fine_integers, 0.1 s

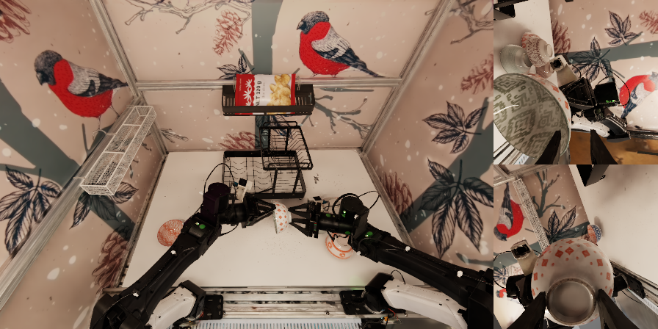R 224 -41 212, 32 93 -19, -36 -6 -93, 46. L 218 39 271, 21 -95 -23, -6 -24 97, 26. Camera -107 112 855, 66 -1 -75, -3 -100 -2
22383,-4077,21186,-16643,5704,-52,4566,21810,3936,27144,18031,888,2337,2576

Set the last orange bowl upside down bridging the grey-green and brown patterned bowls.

22179,-7980,21300,-18589,5605,-773,0,21339,7962,26377,19339,885,2320,3774
